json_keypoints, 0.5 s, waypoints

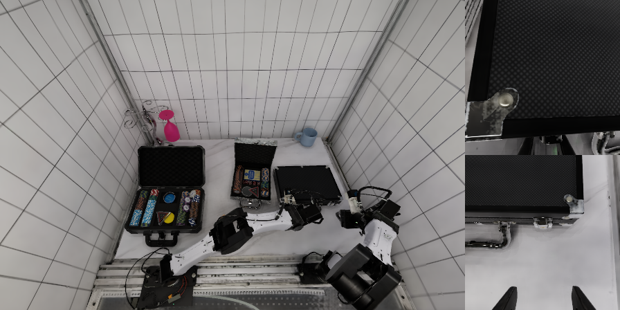R 204 -427 86, 57 2 -82, 3 -100 -1, 49. L 266 -218 24, 66 -17 -73, 0 -97 23, 19. Camera -117 56 888, 64 0 -77, -2 -100 -1
{"right": {"points": [135.7, -429.8, 185.2, 202.9, -392.8, 86.6, 204.9, -461.8, 86.3]}, "left": {"points": [187.8, -197.3, 112.3, 266.5, -236.8, 28.6, 266.5, -199.2, 19.7]}}

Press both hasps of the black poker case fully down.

{"right": {"points": [135.7, -429.8, 185.1, 202.8, -392.5, 86.5, 204.8, -462.0, 86.1]}, "left": {"points": [133.0, -196.7, 171.4, 211.1, -251.7, 90.8, 211.4, -183.7, 74.9]}}
